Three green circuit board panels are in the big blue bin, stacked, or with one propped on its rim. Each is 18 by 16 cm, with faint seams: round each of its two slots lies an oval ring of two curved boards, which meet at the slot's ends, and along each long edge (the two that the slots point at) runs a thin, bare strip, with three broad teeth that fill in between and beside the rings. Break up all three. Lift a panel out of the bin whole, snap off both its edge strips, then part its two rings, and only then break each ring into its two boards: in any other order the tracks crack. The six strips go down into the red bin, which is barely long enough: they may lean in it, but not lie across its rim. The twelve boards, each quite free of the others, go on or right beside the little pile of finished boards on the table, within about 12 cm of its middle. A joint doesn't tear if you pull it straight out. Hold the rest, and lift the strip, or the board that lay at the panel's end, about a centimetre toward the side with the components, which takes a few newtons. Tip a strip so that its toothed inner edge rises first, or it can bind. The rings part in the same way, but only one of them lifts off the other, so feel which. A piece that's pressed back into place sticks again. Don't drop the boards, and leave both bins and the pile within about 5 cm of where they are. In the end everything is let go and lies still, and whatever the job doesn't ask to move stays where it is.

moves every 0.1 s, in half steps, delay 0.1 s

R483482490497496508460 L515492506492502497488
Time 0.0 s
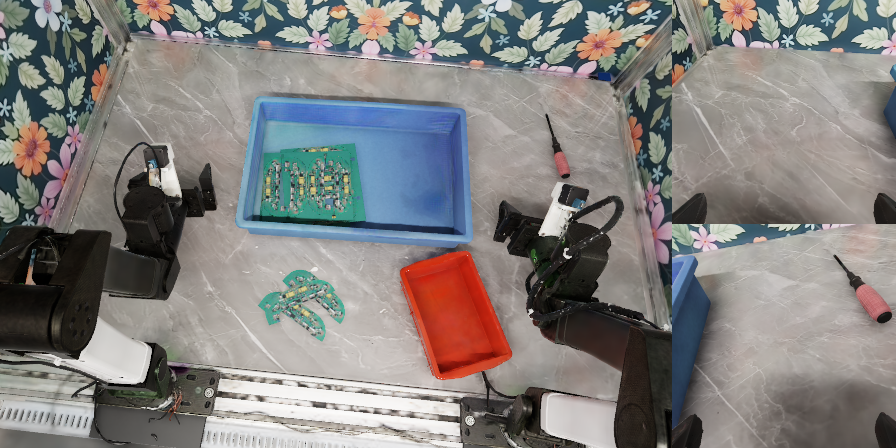C567 R595688335507543590598515486094 L434687358499531595600501501095

R463466478496494515460 L530482515483506494488
R446448468493490523460 L543468523477508491493
R434444466489488529467 L547464527471508489500
R433458462482488532476 L548484518462506488500
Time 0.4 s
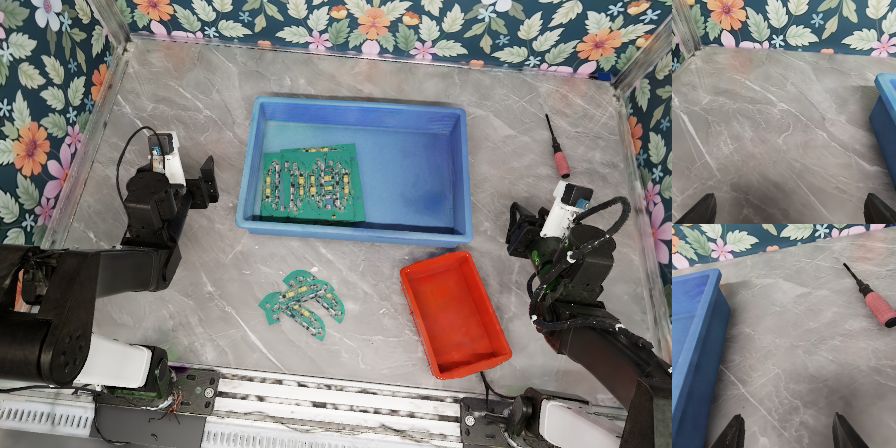C567 R589678332501541591597521490030 L439680362503536593600498497084

R433464460476488533492 L548500511454506489500
R430468454472490534500 L549504504453506491500
R432466454472490534500 L547496505453506491500
R432464452470490532500 L551492502455506491500
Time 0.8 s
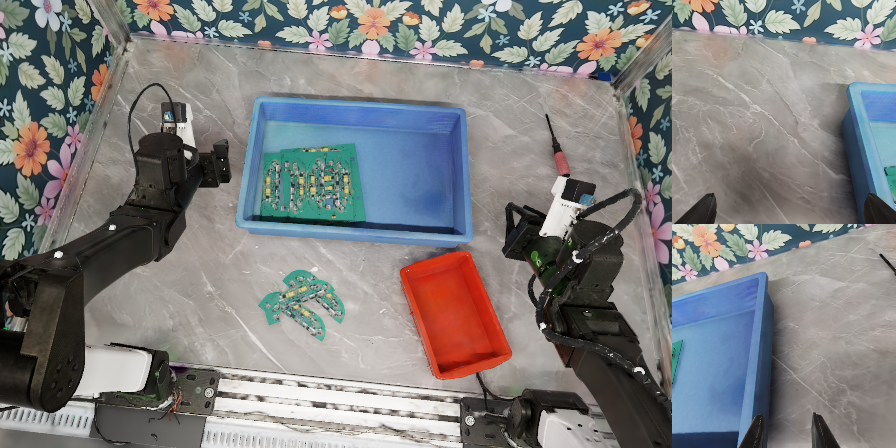C567 R579669327489546588594534494023 L447677366508552585600493494084

R434464451470492532500 L550496500455504493500
R434462449470492532500 L552506496453504493500
R433458447469492530500 L555520487451504496500
R435456447469494530500 L556522483451502498500
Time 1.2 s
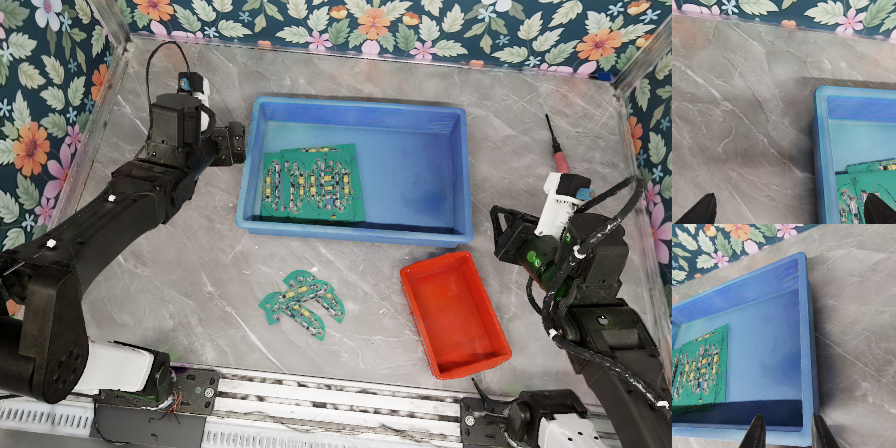C567 R569661322477552582588547495023 L456673369513565575599489493084

R438452449469494528500 L558522481453502497500
R440452449469494526500 L558520479454500499500
R440452449469496526500 L556518479454500499500
R440452449469496524500 L556516477456498501500
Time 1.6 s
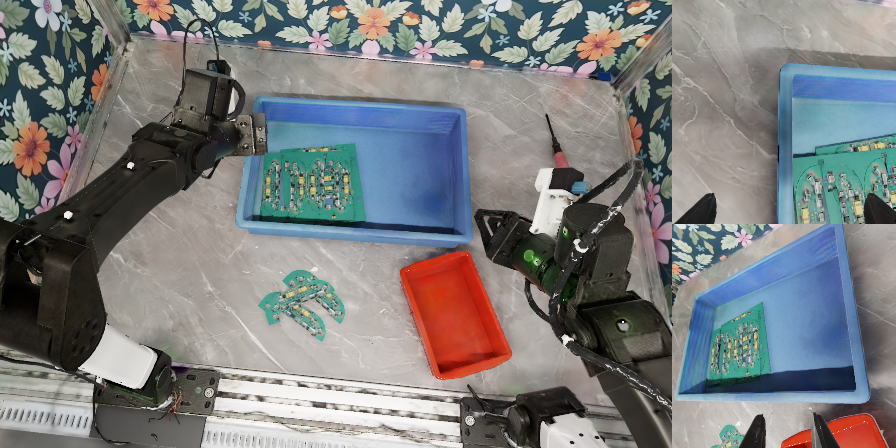C567 R559651316467557575582557493023 L466674369515578560599486493084

R440456449466496522500 L554516476456498503500
R444454450464498520500 L553518472454498505500
R446454450464498520500 L551520472454498505500
R448452450464500518500 L544528465455496507500
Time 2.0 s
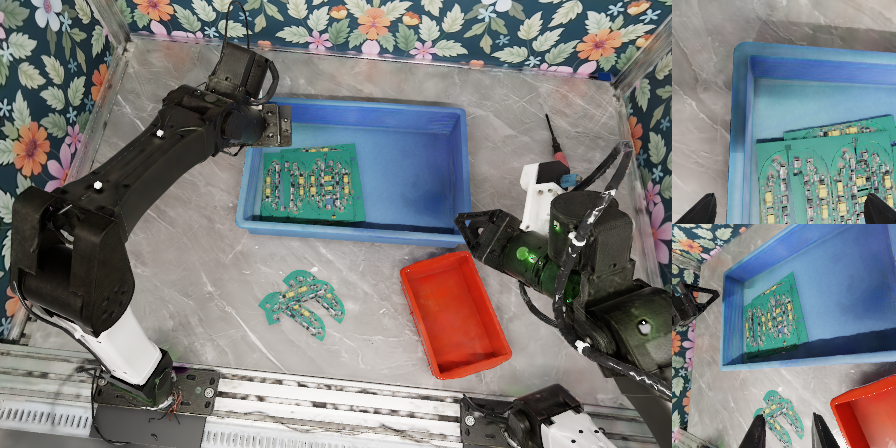C567 R548642310456563565576564489023 L477675369515588545599486494084

R448454450464500516500 L539538455455496509500
R448454450463500514500 L535542452455496511500
R450454450463502512500 L532546450455496513500
R450454450461502511500 L530548450455494513500
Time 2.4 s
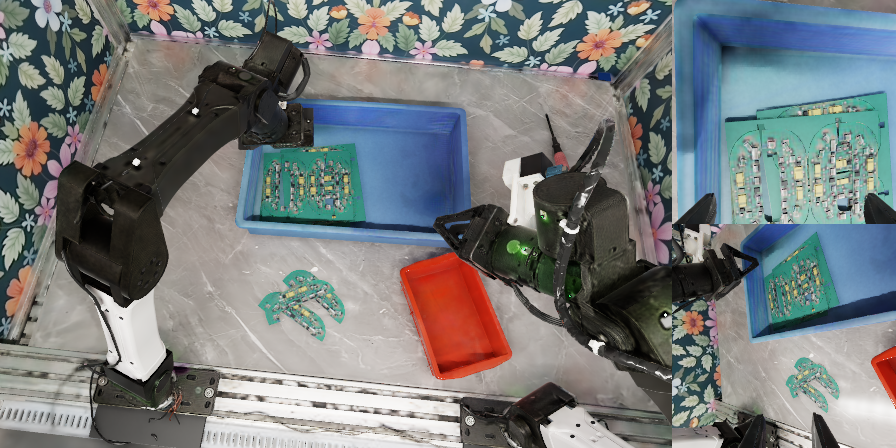C567 R537633304449567553570569481023 L485680365512595529599489496084

R454456451463502508500 L526546449457494515500
R473474463470504505500 L513536456467496512500
R482482466474504501500 L511534456469496512500
R484486468476504501500 L509534461471496513500
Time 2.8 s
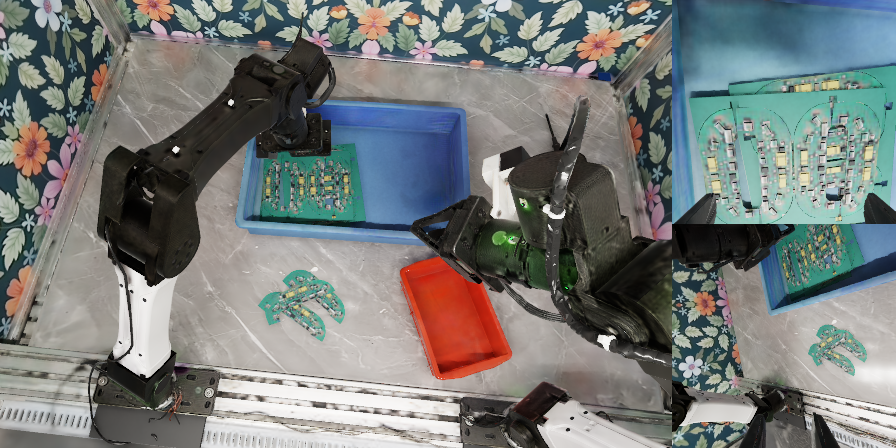C567 R530626299445571544567569472023 L489686361507599515600493499084

R480480470478502501500 L516534464471496513500
R485482474482502500500 L514536464473496513500
R493490479486502500500 L504526465477496511500
R498496484490502499500 L496522470483496508500
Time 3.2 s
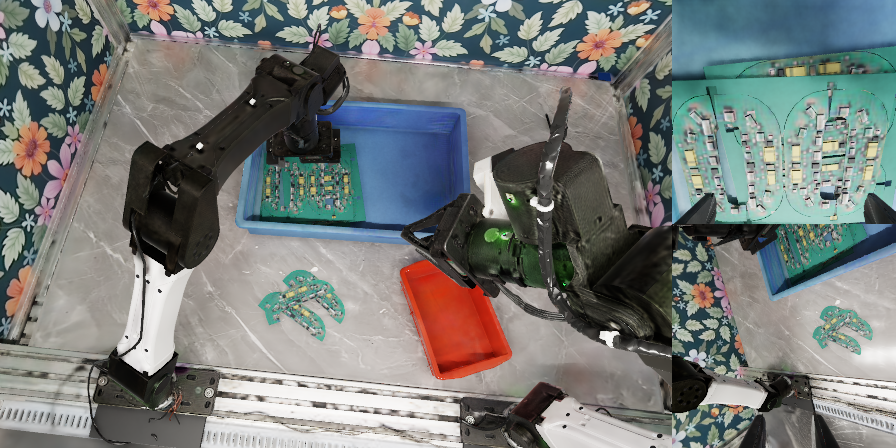C567 R527623296444574538566567467023 L493691359503600506600497500084

R503500488494502499500 L495518476487496508500
R503500490 L496520480489498507500
R501498492 L498526480487498508500
R501498492 L498530480487498508500
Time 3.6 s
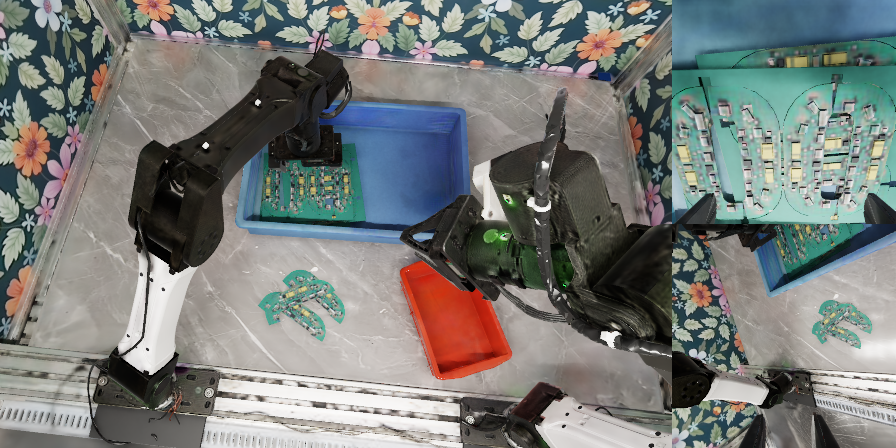C567 R527623295445574537566567465023 L493692358502600504600498500084

R501498494 L498528480489498507500
R504498496 L498520482491498505500
R504498498 L498514484491498505500
L496514484491498505500
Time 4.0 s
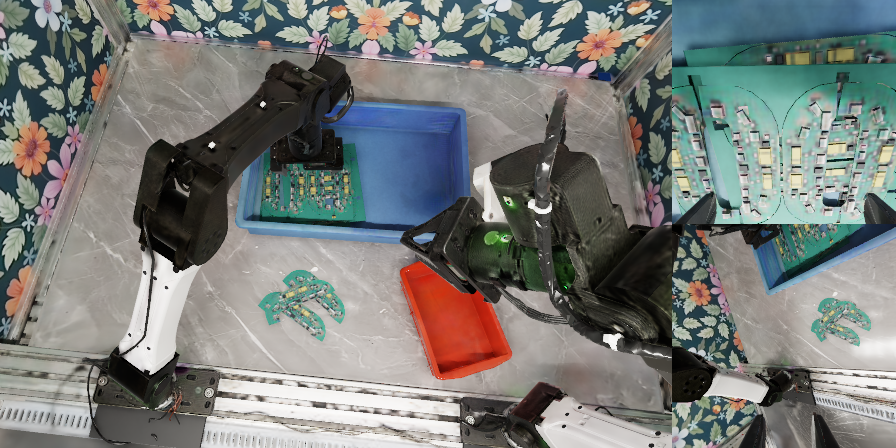C567 R527623294445575537566566465023 L493694357502600502600498501084

L494512485491498505500
L494510485493498505500
L494510485493498505500
L494510485493500505500
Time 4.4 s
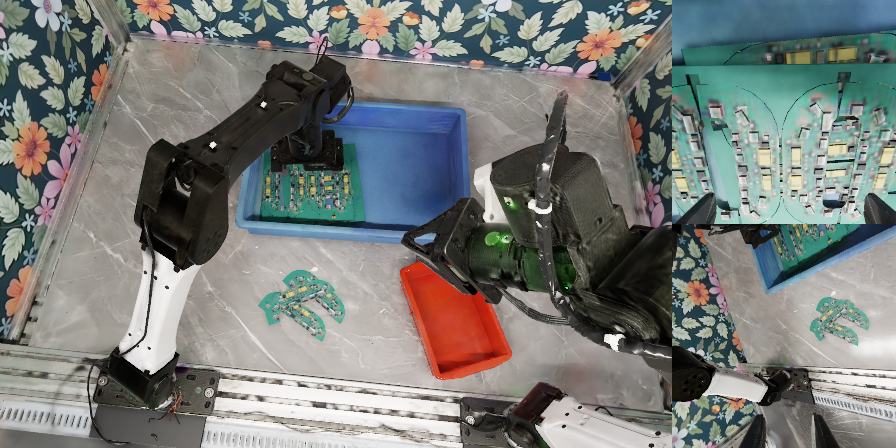C567 R527623294445575536566566465023 L493695357501600502600499501084

L496508486493500505500
L497504490
L500500496
L500494502
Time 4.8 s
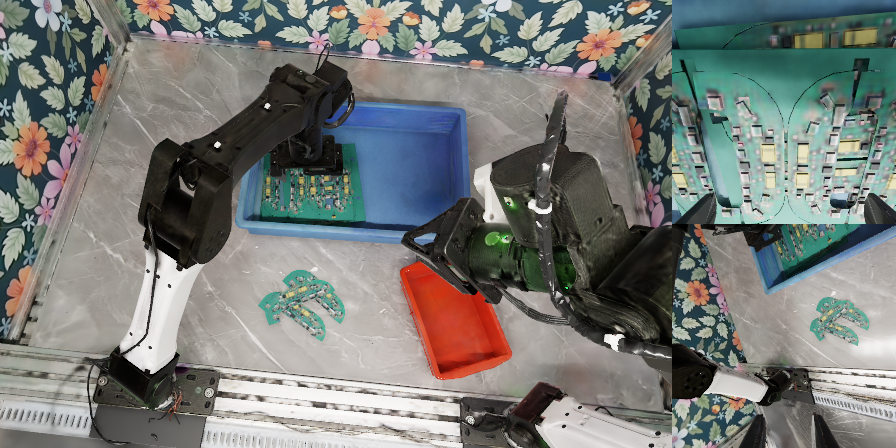C567 R527623294445575536566566465023 L492697355498600497600502501084

L502492504
L502494504
L500496504
L500496502
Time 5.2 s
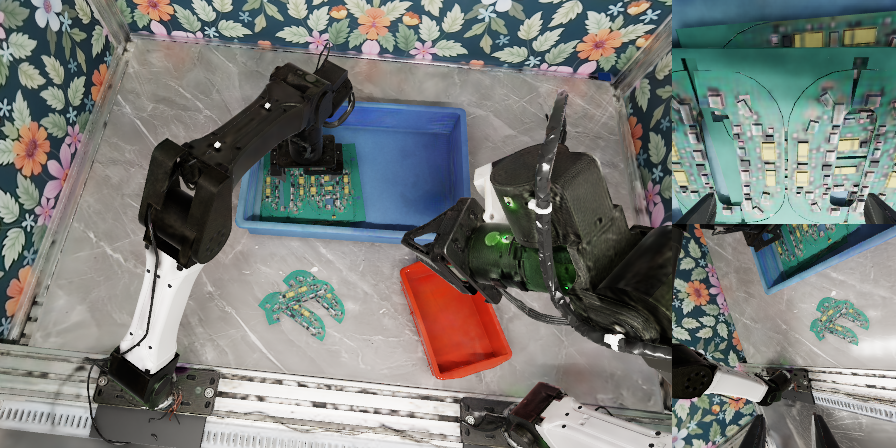C567 R527623294445575536566566465023 L493696355499600498600501501084

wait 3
L498508502
L496516502
L494526503502502500500
L492534503
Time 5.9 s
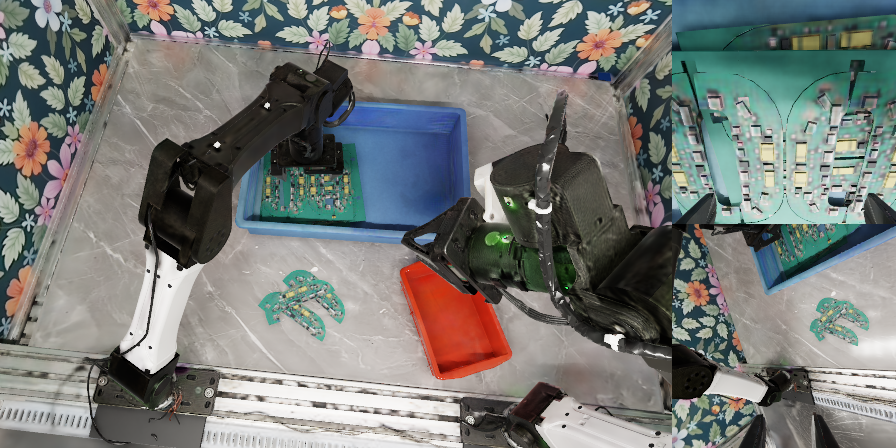C567 R527623294445575537566566465023 L493697355499600498600501501084

L490536503
L493532507502504498500
L495522507
L497514506
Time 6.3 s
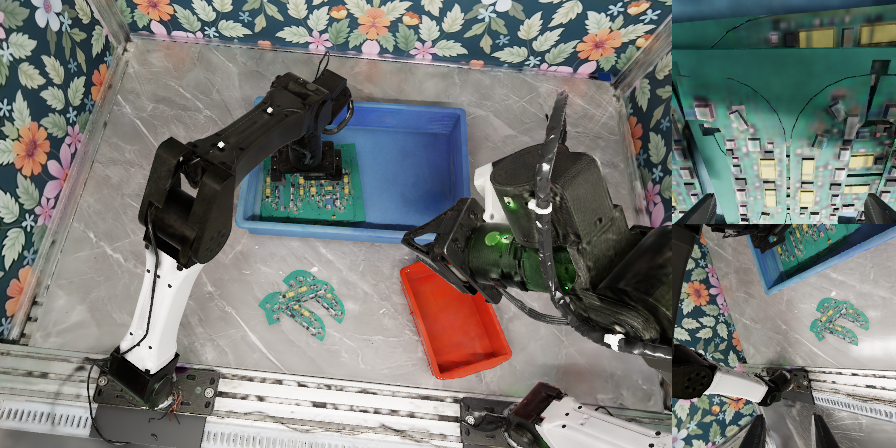C567 R527623294445575537566566465023 L492701355499600498600501501084

L495520507
L495528505
L492536503
L492540501
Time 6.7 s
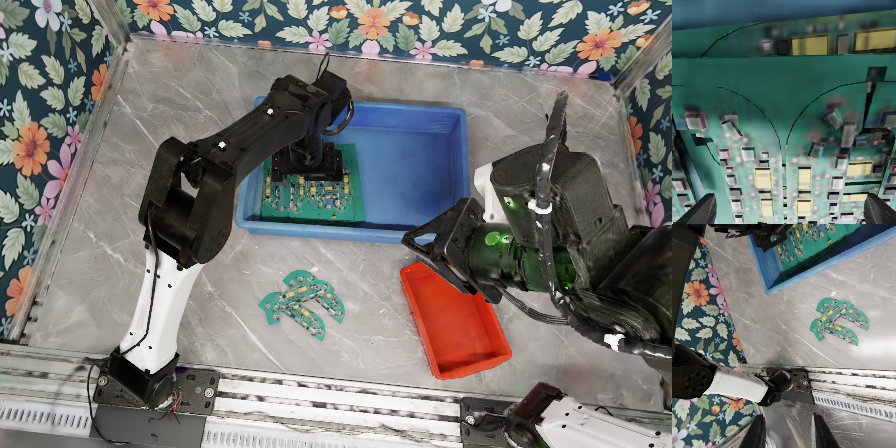C567 R527623294445575537566566465023 L493702355500600499600500500084

L492536501
L492528503
L492524503500502502480
L492524503500502502480
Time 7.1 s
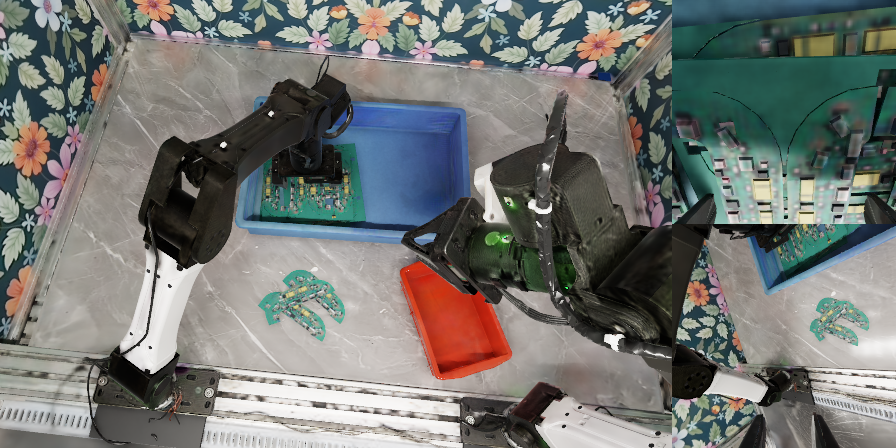C567 R527623294445575537566566465023 L493704355500600499600500500075

L492526501498502502489
L490526501
L490524499
L490524499
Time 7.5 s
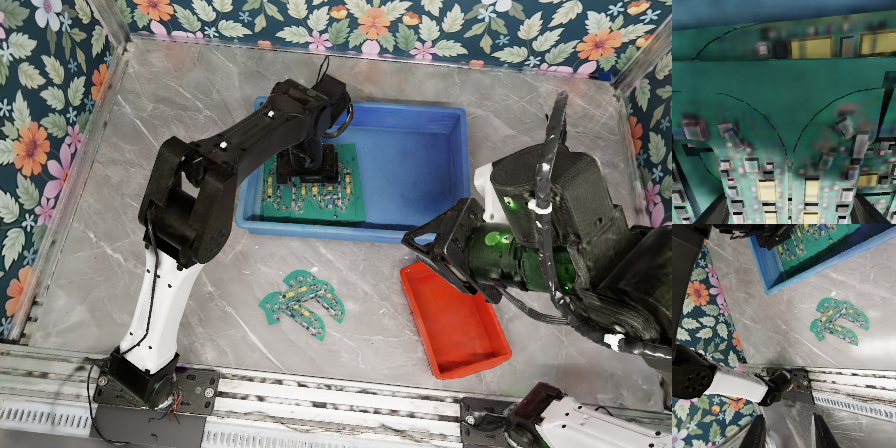C567 R527623294445575537566566465023 L493704355500600499600500500068

L494516499498502502506
L498506500
L504496500
L510486501
L518468502
L525452503
L528428499
L525412491502500500500
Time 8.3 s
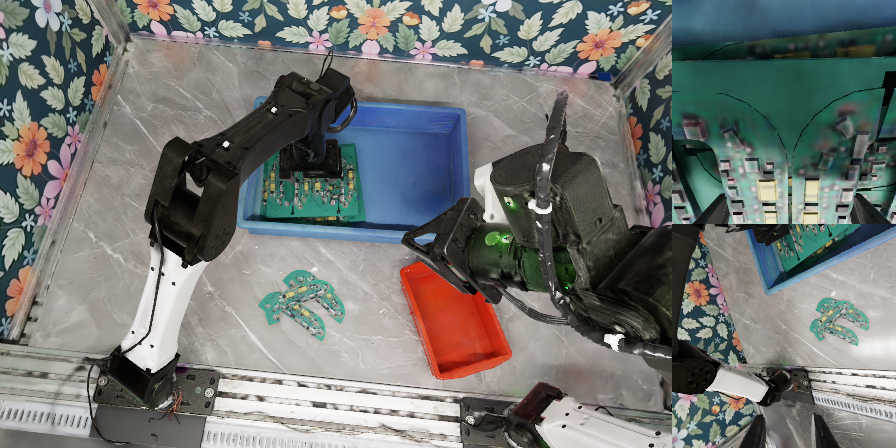C567 R527623294445575537566566465023 L496699357501600500600499499068

L512404486502498500500
L500402482500498500500
L494426485
R526500497 L494432485497490494500
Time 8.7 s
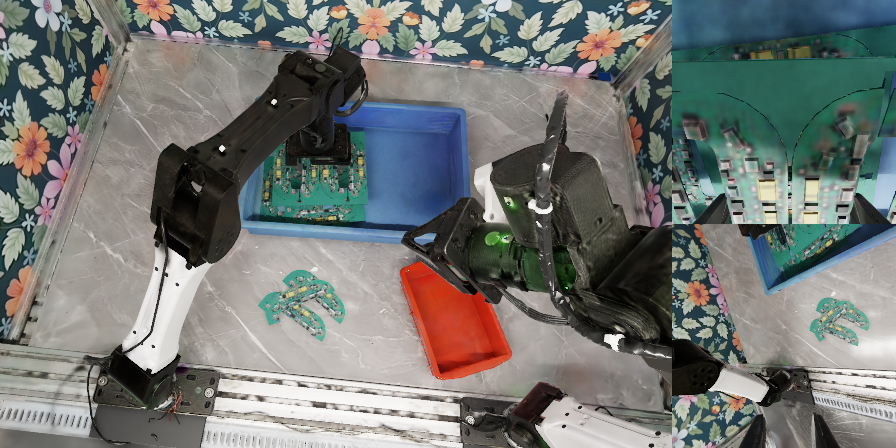C567 R527623294445575537566566465023 L499687358502600503600498498068

R552500494 L494440483493482491500
R575502489 L503432473490470481500
R582510478496494496500 L512420466489460471500
R523520475491490495500 L518424448484454468500
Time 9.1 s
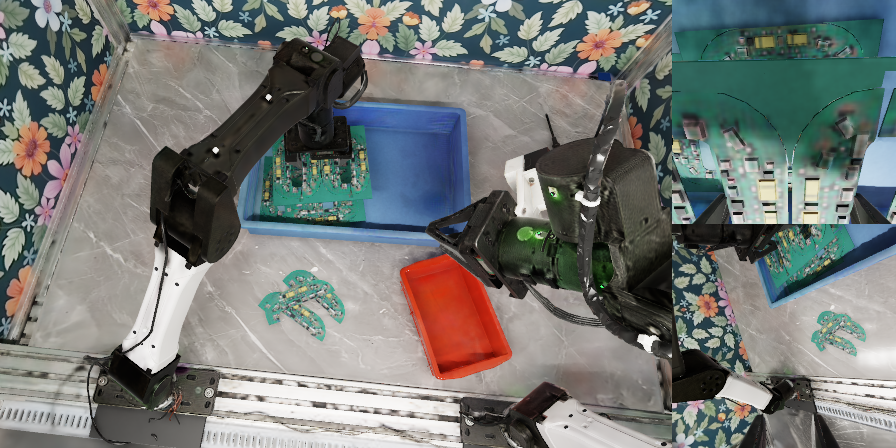C567 R538619296446572544563569465023 L499684355507600498599494508068

R465528478487486495500 L524422431484452466500
R424528487488486497500 L534420426484452464500
R418524504490496497500 L542424429483452462500
R447516512494506499500 L548430430481454462500
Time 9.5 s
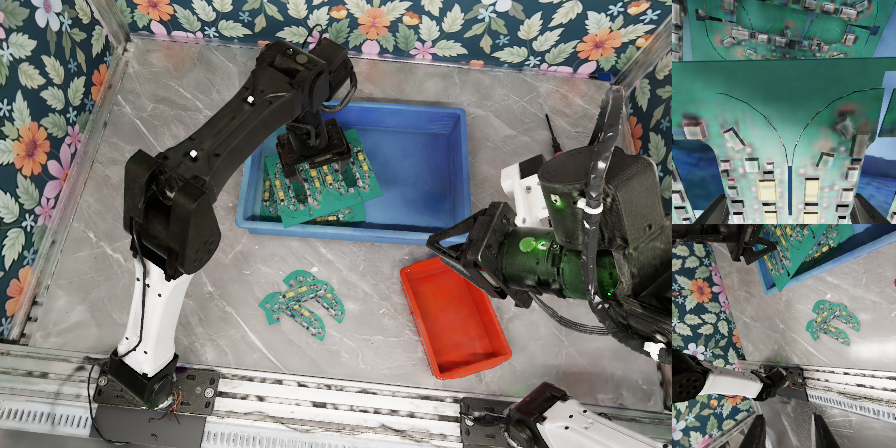C567 R530622293444574536568566468023 L500677345520597490593484532068

R475506513496508500500 L552436425477454462500
R497498512498510502500 L552436425474456465500
R501498508498506500500 L552432425472456465500
R500500504 L552430427470458465500
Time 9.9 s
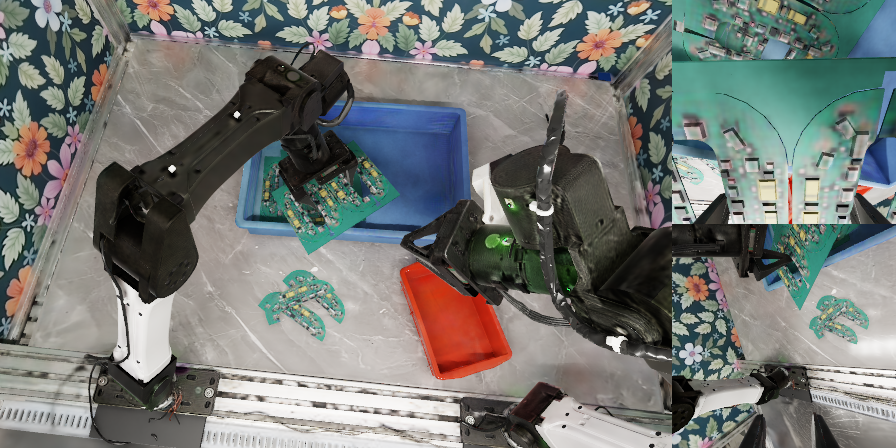C567 R527622294444575536567566467023 L506673334534592483582480554068

R498504504 L549432424466458468500
R498506502 L549432422464460468500
R500508502 L545432424462464470500
R500506500 L536438443471472475500
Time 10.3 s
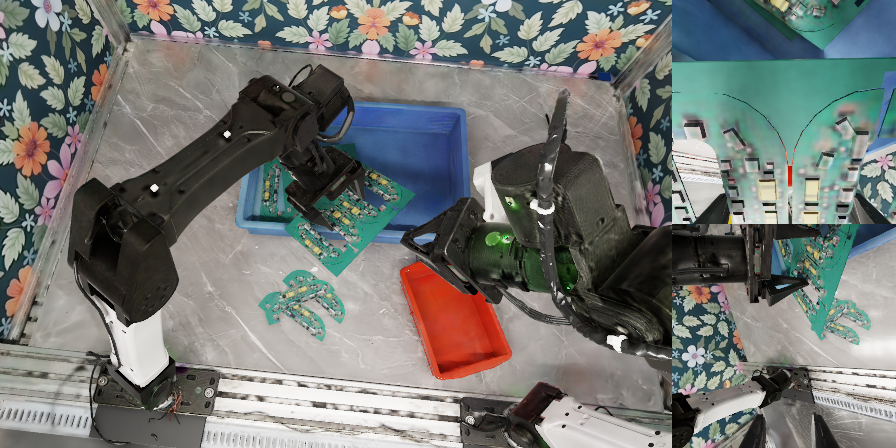C567 R527622294445575536567566465023 L511669323547584475568483571068

L533440452473476477500
L529446456475480479500
L527448455478484480500
L525448457480486482500
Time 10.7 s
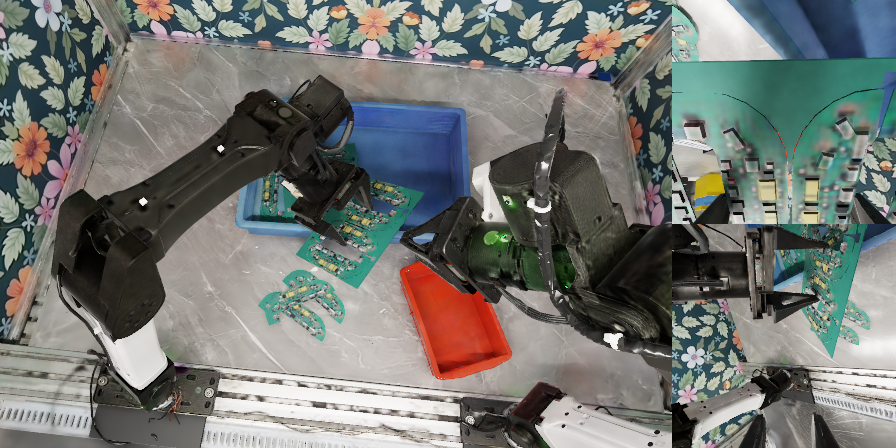C567 R527622294445575536567566465023 L514667317555578470559489580068

L520450465486490484500
L517452470488492485500
L515454472488492485500
L515454470488494485500
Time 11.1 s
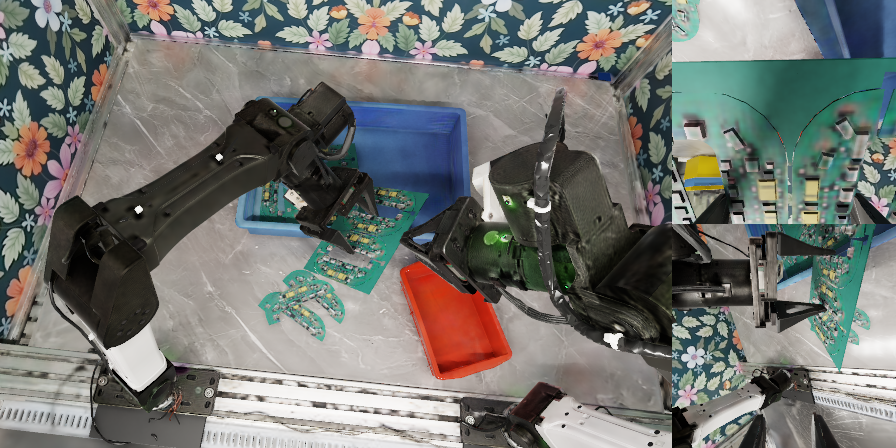C567 R527622294445575536567566465023 L517665314559575468554493584068

L512454468488494485500
L514452468488494485500
L511454471490496487500
L509458477493498489500
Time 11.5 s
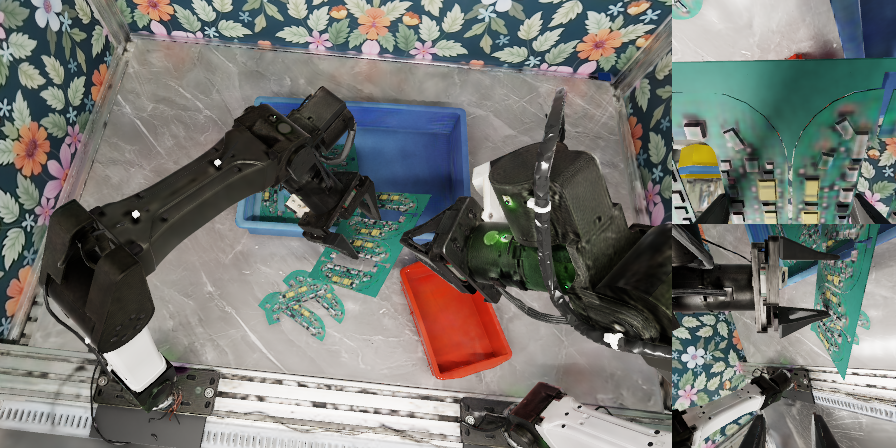C567 R527622294445575536567566465023 L518664312561572466551497586068

L506460481497498488500
L506462483499500490500
L504462483499500490500
L504462483499500490500
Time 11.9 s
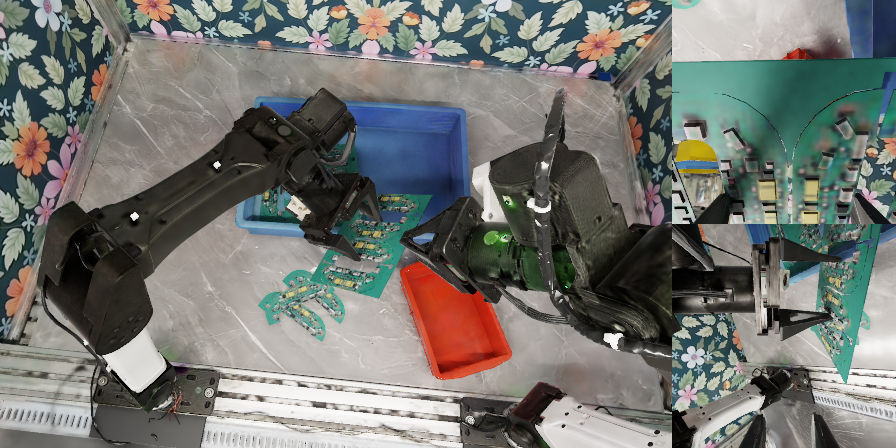C567 R527622294445575536567566465023 L518664311562571466551498586068

L504466485499500490500
L503476492499500494500
L502492496
hold
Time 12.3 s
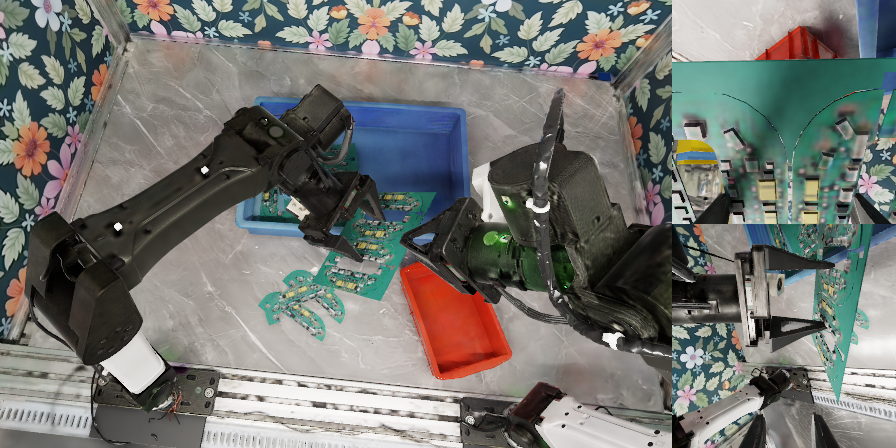C567 R527623294445575536567566465023 L519659309565568466550495586068

L500504502
L500504502
L500504502
L500504502
L500504502
L500504502
L500504502
hold
L500504502
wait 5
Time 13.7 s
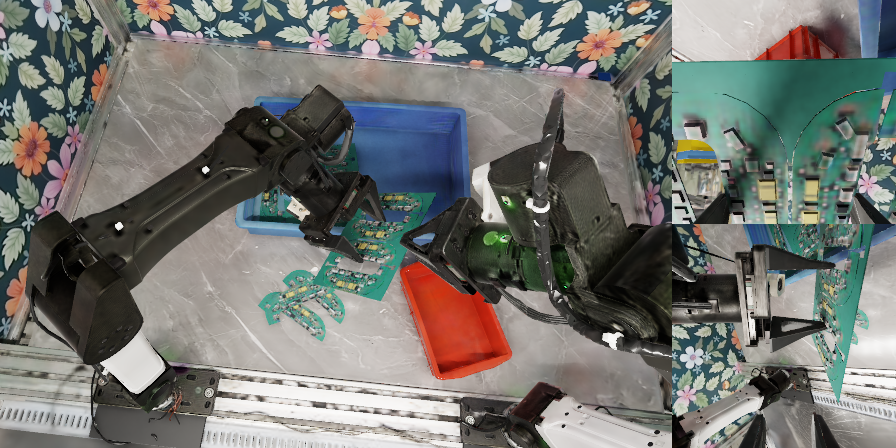C567 R527623294445575536567565465023 L519659309565568465550496586068

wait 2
R507516509500500500509
R514534516500502502509
R521554526502500502506
R520558532505498505500
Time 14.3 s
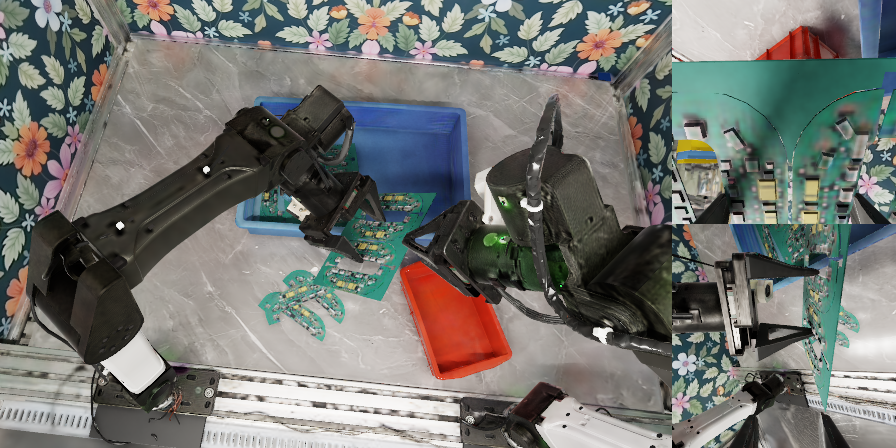C567 R530630295449578535568562461031 L519659309564568465550496586068

R507536529507494509500
R496532533509492509500
R486532536511492511500
R485522528509492509500
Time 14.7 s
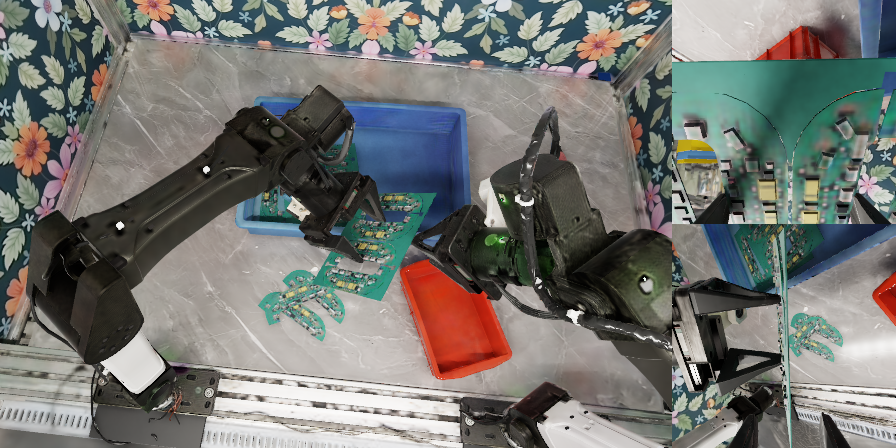C567 R534640299449579535568562460031 L519659309564568465550496586068

R477516527509494509500
R467508528511494511500
R469510524509494509500
R470512522505496507500
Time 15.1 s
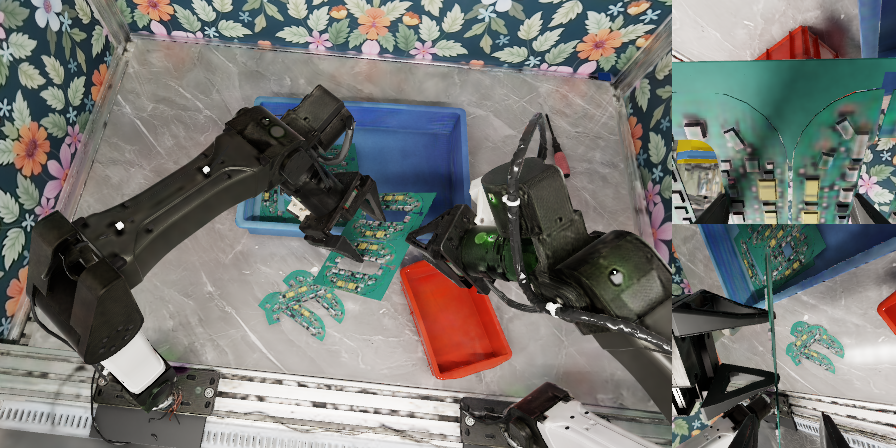C567 R532645302448577536567563461031 L519659309565568466550496586068

R468508520505496505500
R472504515505496505500
R477502513503498506490
R483498510503500506490
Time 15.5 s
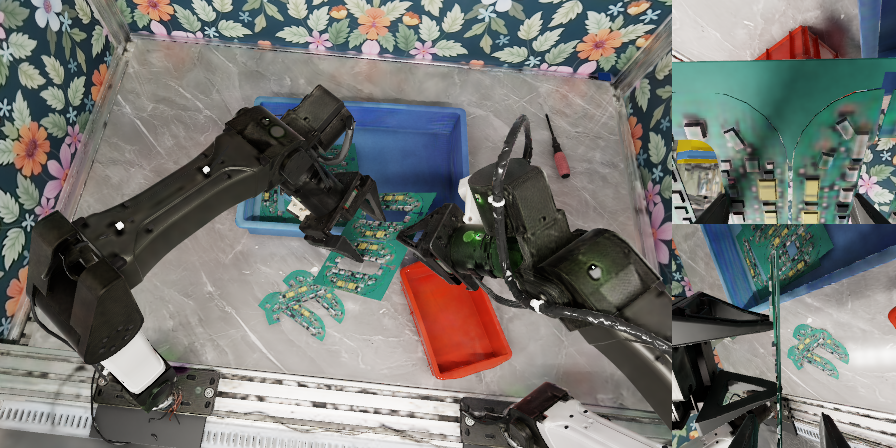C567 R530646304447576536567564463028 L519659309565568466550496586068

R485496508501500506494
R487498506
R489498505
R491498505
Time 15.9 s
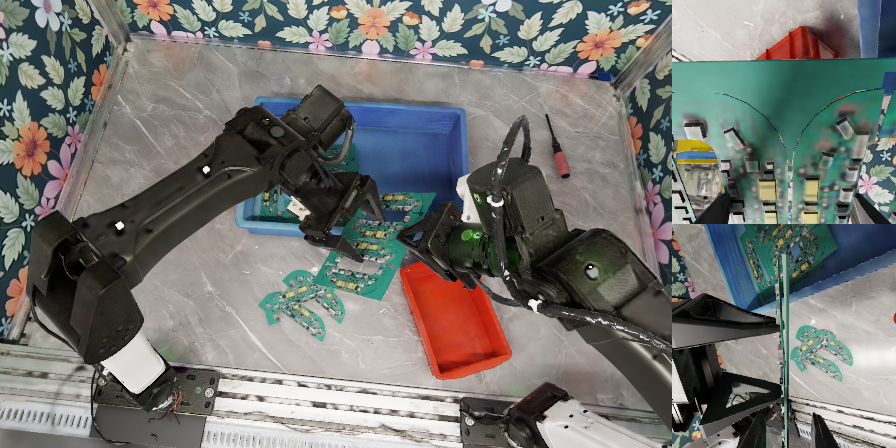C567 R529646304446575537566565463022 L519659309564568466550496586068

R492498503
R494498501
hold
hold
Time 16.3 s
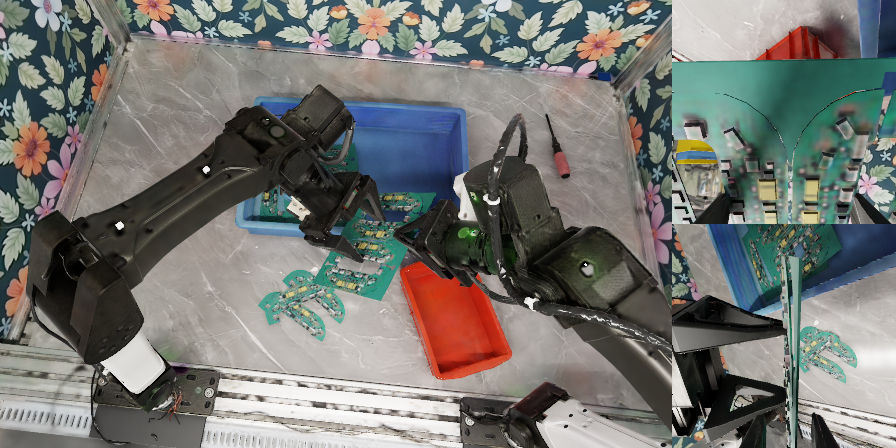C567 R528646305446575537566566463022 L519659310564568466550496586068

R500498498500498500478
R500498498500498500478
R500498500500498500493
hold
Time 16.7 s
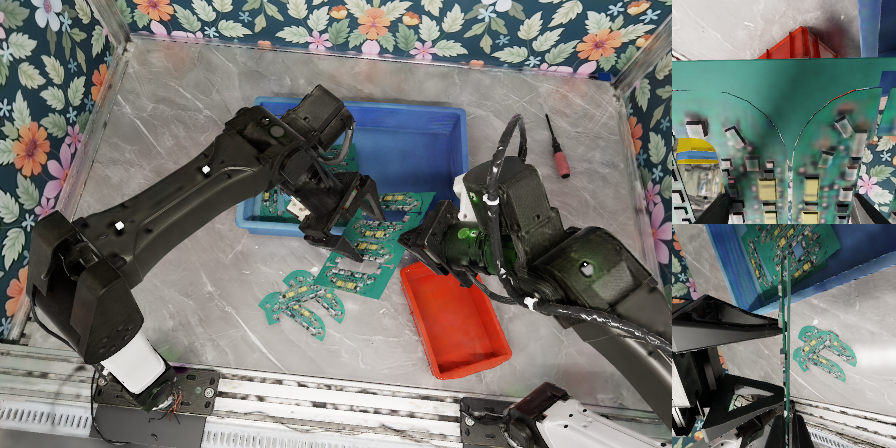C567 R528646305446575537566566463001 L518659309564568466550496586068

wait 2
R496494502
R494490503504498504499
R491486505505498507499
R487480508507498509499
R483474508510498513499
R481470510510498515499
R483466510512498517499
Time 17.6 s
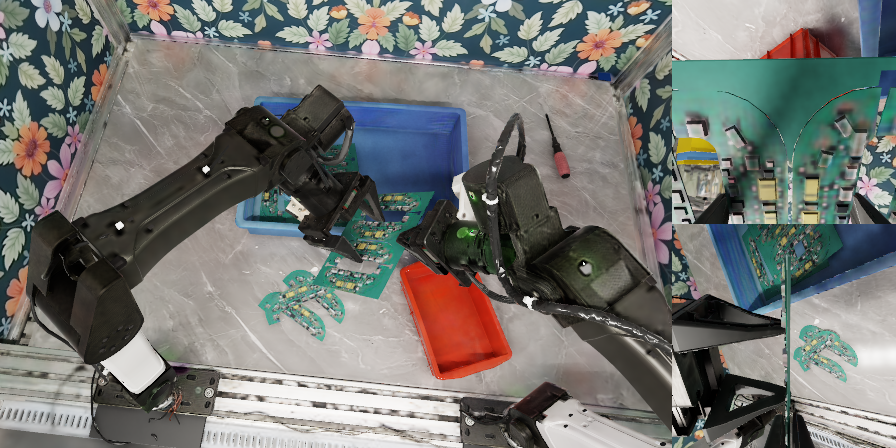C567 R528646305445575537566566464002 L518659310564569466550496586068

R483464508512500517499
R487470506510500515499
R496480502505502509499
R502488500503502506499
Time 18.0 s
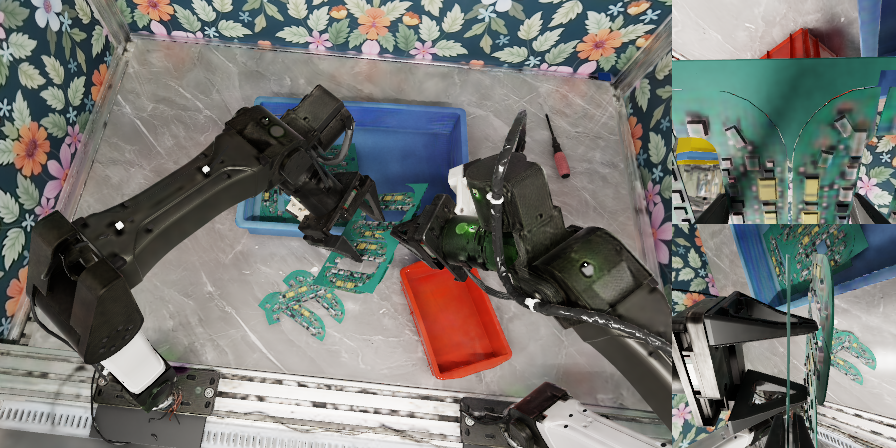C567 R525643306439569539562572468002 L518659310564569466550496586068

R504494500
R504494498
R504494498
R506498499
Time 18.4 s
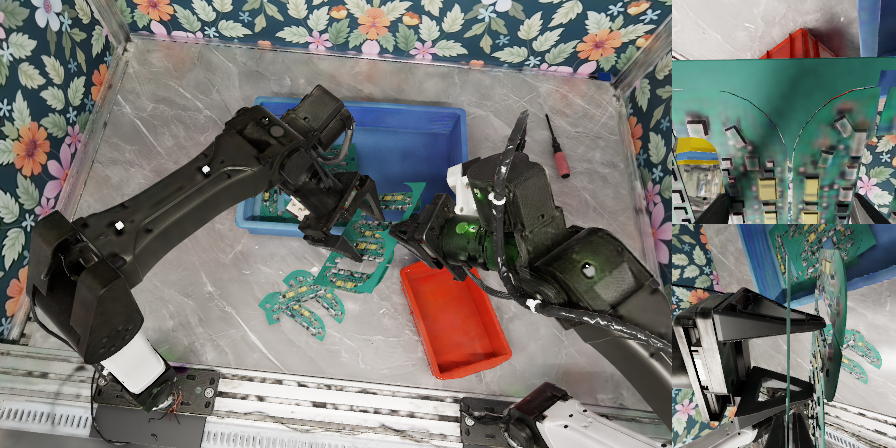C567 R525642306438568539561573468002 L518659310564569466550496586068

R506500501
R504504502
R502506502
R502504502
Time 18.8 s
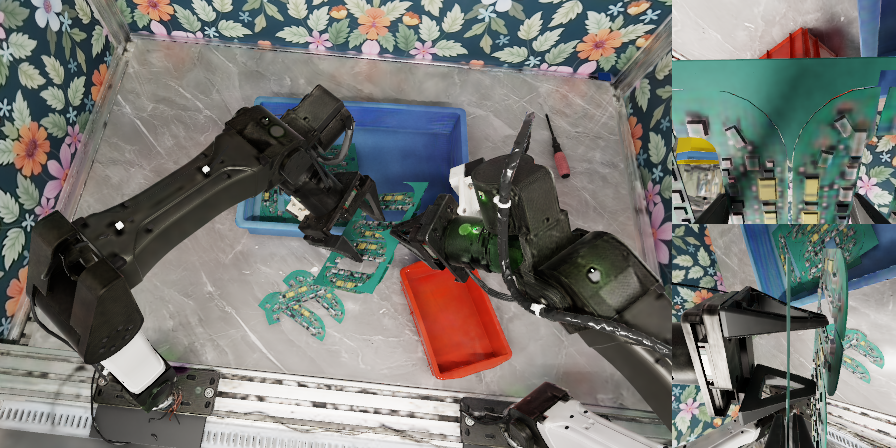C567 R525641306438568539560573468002 L518659310564569466550496586068

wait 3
R515486490
R530470480
R550458466500500496499
R563448454499496494499
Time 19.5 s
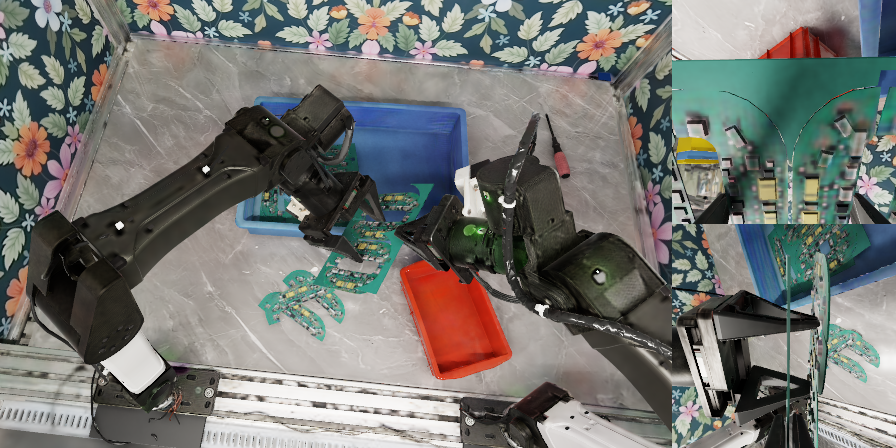C567 R529640305440569541560573466002 L518659309564568466550496586068

R563484450494488485499
R556532449487482477499
R541558455483480474499
R535576458481480472499 L500500500519522490500
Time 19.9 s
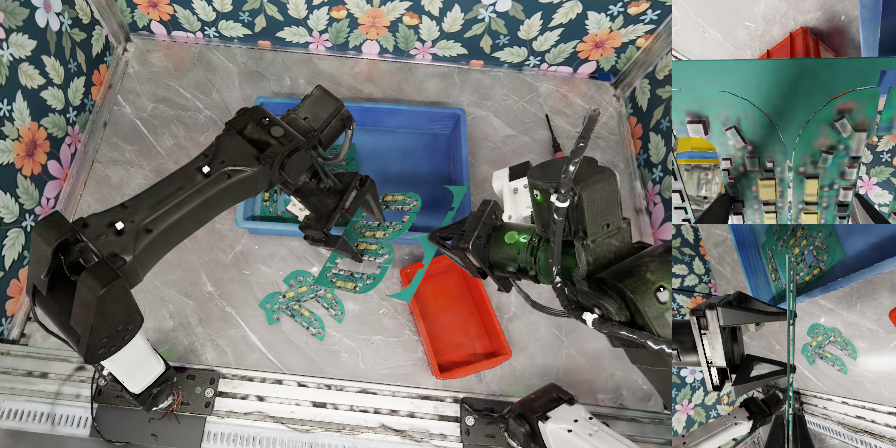C567 R538638301444573539565568466002 L518659309564568466550496586068

R537584459480480470499 L500500500540542479500
R540592461478480470499 L500500500555558471500
R544592463480480468499 L500500500564566466500
R544590465480480466499 L500500500568570464500
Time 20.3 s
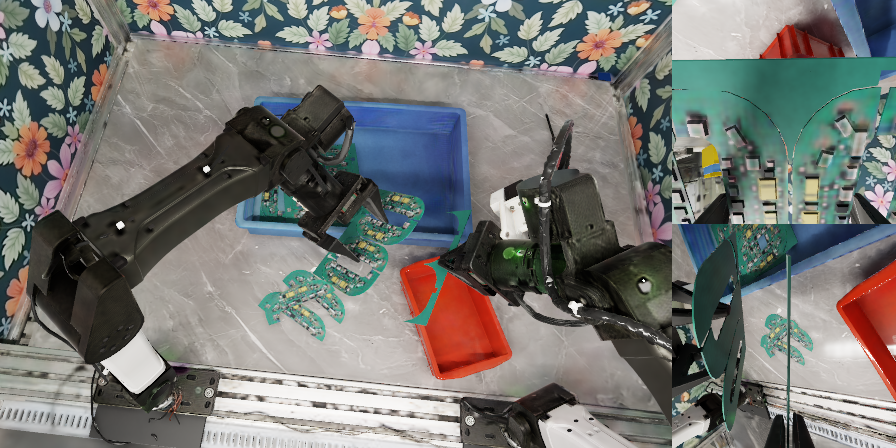C567 R543650296451582528575556466002 L519659309564568465566473570068

R544590467482480466499 L500500500570572464500
R546590466482480466499 L500500500570572464500
R545584469482482468499 L500500500566568466500
R541572471485484472499 L500500500559562469500
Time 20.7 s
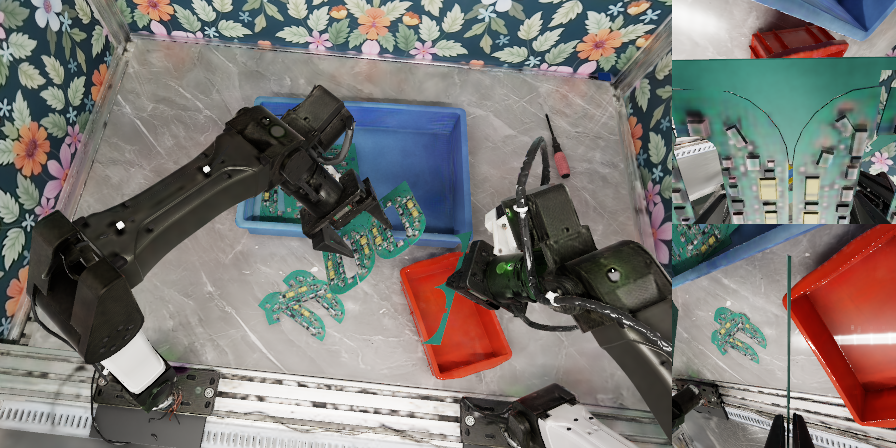C567 R549663292462591518585542469002 L519659309564568465576444532068

R535560476485486476499 L500500500551552474500
R528542481490490481499 L500500500538538481500
R524536483490490483499 L500500500536536482500
R522532483490492485499 L498500500534536482500
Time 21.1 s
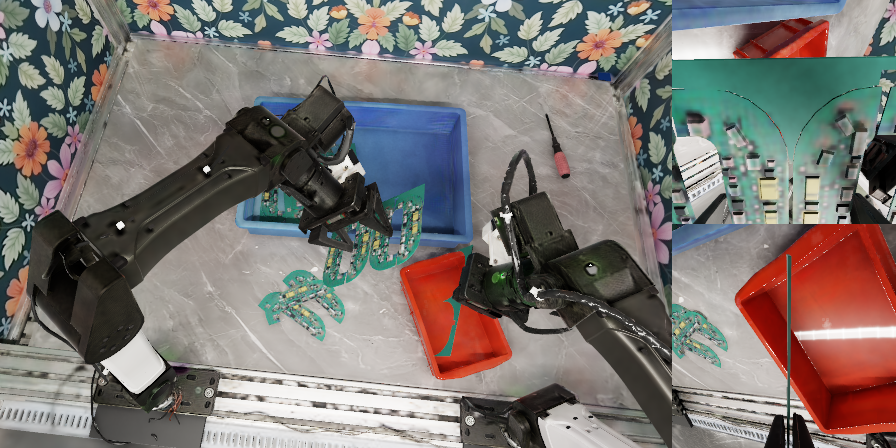C567 R552670290469594513590533471002 L519658308564568465573432503068

R520530484490492485499 L498500500534536482500
R518528484490494487499 L498500500532532484500
R516526486491494489499 L498500500528528485500
R516526486491494489499 L498500502527526487500
